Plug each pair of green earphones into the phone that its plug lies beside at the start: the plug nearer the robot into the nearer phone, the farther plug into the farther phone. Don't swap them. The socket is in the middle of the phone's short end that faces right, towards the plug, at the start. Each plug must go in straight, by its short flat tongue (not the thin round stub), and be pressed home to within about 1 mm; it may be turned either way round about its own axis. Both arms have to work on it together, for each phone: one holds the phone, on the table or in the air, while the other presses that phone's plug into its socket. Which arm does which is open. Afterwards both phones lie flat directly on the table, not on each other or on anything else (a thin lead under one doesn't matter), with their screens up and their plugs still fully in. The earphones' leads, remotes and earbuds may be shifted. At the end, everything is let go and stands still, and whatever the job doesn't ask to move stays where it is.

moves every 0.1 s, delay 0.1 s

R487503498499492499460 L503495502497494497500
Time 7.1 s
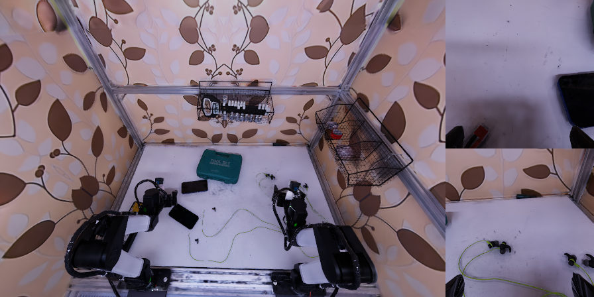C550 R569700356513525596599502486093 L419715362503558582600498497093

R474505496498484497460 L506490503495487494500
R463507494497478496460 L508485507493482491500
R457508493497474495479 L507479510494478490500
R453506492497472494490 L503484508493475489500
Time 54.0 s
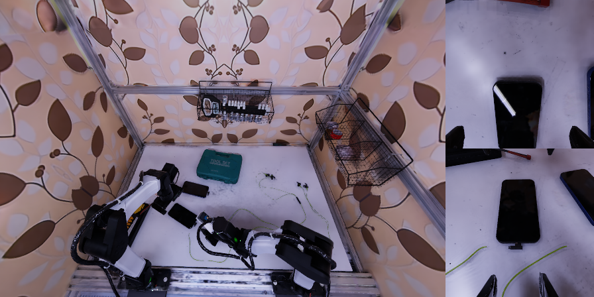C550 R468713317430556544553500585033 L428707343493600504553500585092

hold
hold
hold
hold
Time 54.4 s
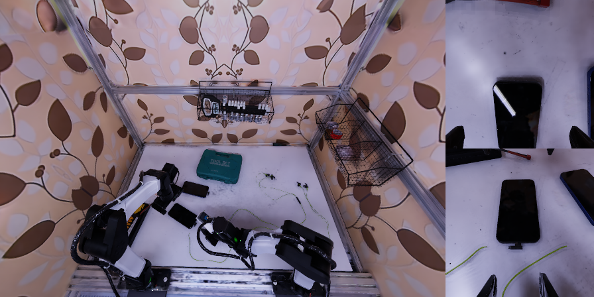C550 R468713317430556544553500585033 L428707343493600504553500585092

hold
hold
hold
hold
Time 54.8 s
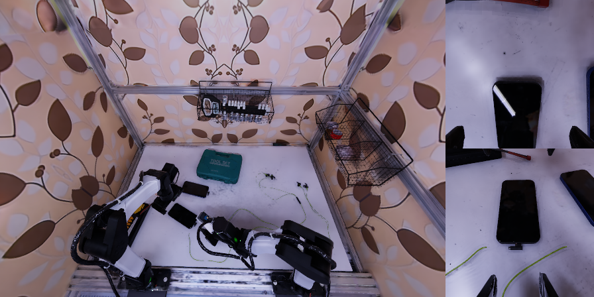C550 R467713317429556544553500585033 L428707343493600504553500585092

done
